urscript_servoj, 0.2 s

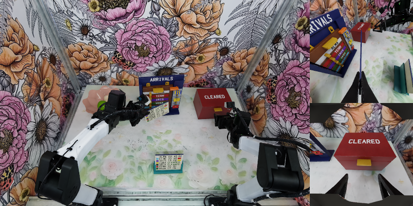R joints -8 88 36 26 -12 -7, 422 -332 128, 90 8 -42, 9 -100 2, 70. L joints -18 83 63 -16 37 31, 353 81 236, 42 -77 -48, -90 -42 -11, 3. Camera -140 58 887, 65 -2 -76, -1 -100 2
servoj([-0.1477, 1.5378, 0.6294, 0.4600, -0.2109, -0.1138]) # right
rq_move(62) # right
servoj([-0.3114, 1.4492, 1.1007, -0.2842, 0.6544, 0.5351]) # left
rq_move(248) # left

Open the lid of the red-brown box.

servoj([-0.1465, 1.5426, 0.6384, 0.4577, -0.1917, -0.0934]) # right
rq_move(60) # right
servoj([-0.2438, 1.4614, 1.2538, -0.7384, 0.6769, 0.3195]) # left
rq_move(255) # left
